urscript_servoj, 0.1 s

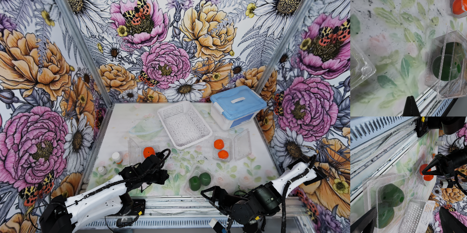R joints 115 31 28 -43 37 -57, 13 -93 150, 31 76 -57, 24 52 82, 84. L joints -50 50 24 -27 13 -41, 128 94 81, 22 -60 -77, -30 -79 53, 0. Camera -133 58 886, 64 -1 -77, -1 -100 1
servoj([2.0149, 0.5412, 0.4921, -0.7468, 0.6421, -0.9936]) # right
rq_move(26) # right
servoj([-0.8650, 0.8658, 0.4241, -0.4636, 0.2276, -0.7136]) # left
rq_move(255) # left

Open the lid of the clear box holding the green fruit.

servoj([2.1207, 0.3325, 0.2716, -0.7374, 0.7736, -0.9496]) # right
rq_move(24) # right
servoj([-0.9299, 0.9858, 0.2734, -0.0060, 0.2590, -0.7869]) # left
